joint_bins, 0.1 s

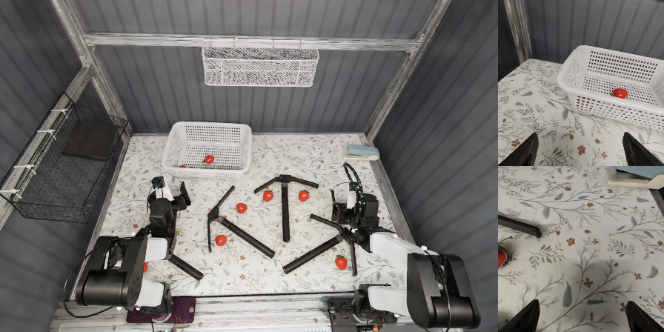R joints -1 75 22 13 4 -1, 334 -316 68, 76 -7 -64, -5 -100 5, 80. L joints -2 82 14 56 -10 -10, 368 319 130, 97 13 -22, 16 -98 13, 80. Camera -122 60 912, 60 -2 -80, 0 -100 2

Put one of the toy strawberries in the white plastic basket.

135 115 135 88 132 122 192 131 106 130 89 129 121 192
